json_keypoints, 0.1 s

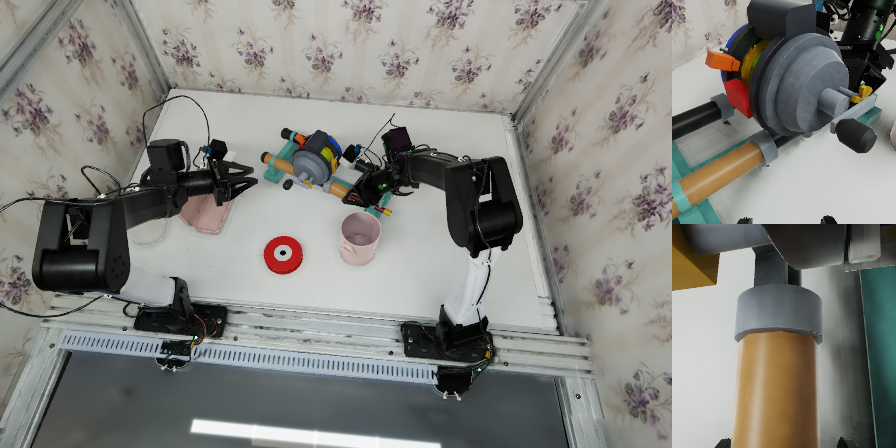R 354 -56 51, 5 70 -71, 88 -36 -30, 44. L 314 186 152, 44 -86 -25, -89 -46 1, 29. Camera -188 -47 839, 50 3 -87, 9 -100 2
{"right": {"points": [347.8, -139.9, 136.4, 325.5, -43.9, 60.8, 381.9, -67.2, 41.6]}, "left": {"points": [260.7, 289.6, 181.7, 292.4, 175.0, 152.5, 335.6, 197.3, 152.0]}}

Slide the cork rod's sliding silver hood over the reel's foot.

{"right": {"points": [363.2, -150.2, 136.2, 329.6, -48.6, 74.6, 376.1, -67.9, 45.1]}, "left": {"points": [260.8, 289.6, 181.6, 292.8, 175.1, 152.5, 335.1, 197.0, 152.0]}}
